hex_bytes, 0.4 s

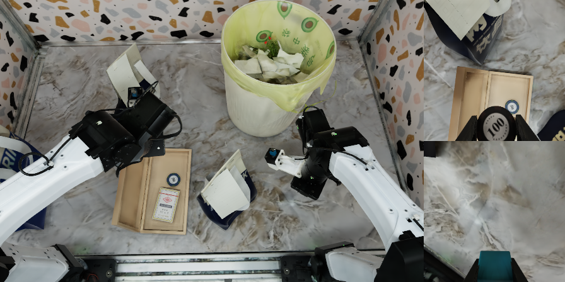R 227 755 223, 2 100 -2, 51 1 86, 29. L -161 654 305, -6 88 47, 100 2 10, 38. Camera 843, -1 91 42, 100 1 0

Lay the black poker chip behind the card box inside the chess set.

800800800800800800CBF6768319C390483876AA2C
